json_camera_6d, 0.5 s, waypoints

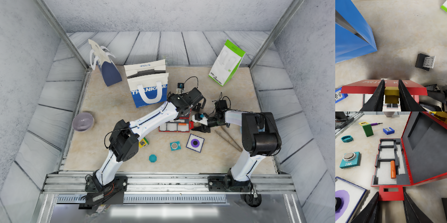R 150 81 888, -83 22 51, 3 -90 43, 46. L 60 -33 831, -2 -11 99, 100 2 2, 26. Camera 850, 0 -43 -90
{"right": {"position": [0.150, 0.081, 0.888], "rotation": [-0.550, -0.374, -0.747, 0.029, -0.902, 0.431], "gripper": 0.046}, "left": {"position": [0.060, -0.033, 0.831], "rotation": [0.021, -0.993, -0.114, 1.000, 0.019, 0.020], "gripper": 0.026}}

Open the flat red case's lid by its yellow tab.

{"right": {"position": [0.151, 0.084, 0.891], "rotation": [-0.571, -0.363, -0.736, 0.021, -0.903, 0.429], "gripper": 0.000}, "left": {"position": [0.060, -0.044, 0.851], "rotation": [0.021, -0.996, -0.089, 1.000, 0.020, 0.017], "gripper": 0.025}}
